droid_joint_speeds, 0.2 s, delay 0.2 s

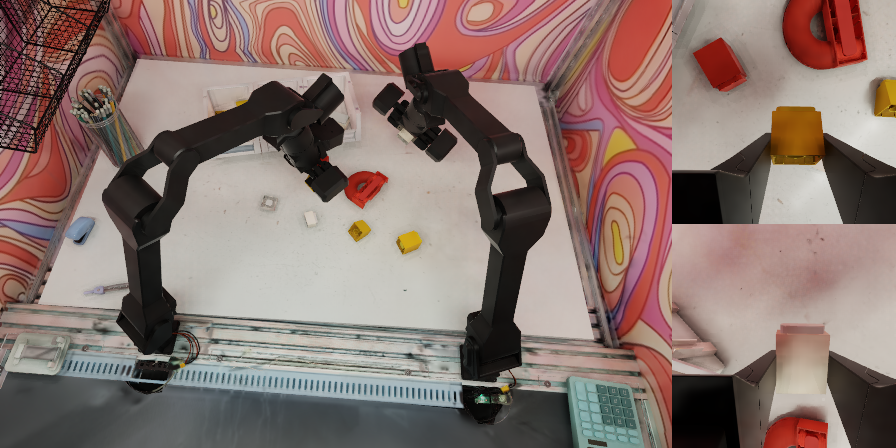R joints 20 118 99 -47 6 55, 469 -157 97, 41 4 -91, -53 -80 -28, 27. L joints -38 111 94 -59 3 9, 329 36 103, 16 -19 -97, -74 -67 1, 27. Camera -159 -29 811, 47 2 -88, 8 -100 2

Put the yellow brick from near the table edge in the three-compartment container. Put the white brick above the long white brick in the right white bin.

[0.30, 0.55, 0.77, 0.26, 0.13, 1.18, 1.00, 0.72, 0.29, 0.48, -0.12, 0.39, 1.43, 1.00]
